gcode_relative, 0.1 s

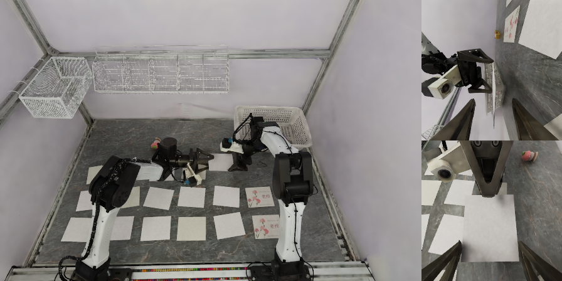R 419 -154 94, -3 68 -73, 100 4 -1, 88. L 414 -67 95, 5 -99 -15, -2 14 -99, 60. Camera -109 -56 883, 63 -2 -78, -2 -100 1

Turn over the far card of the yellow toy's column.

T1 G91 G1 X0.0 Y0.0 Z0.0 A0.0 B0.0 C0.0 S85.4
T2 G91 G1 X0.0 Y0.4 Z-0.1 A0.0 B0.0 C0.0 S59.8
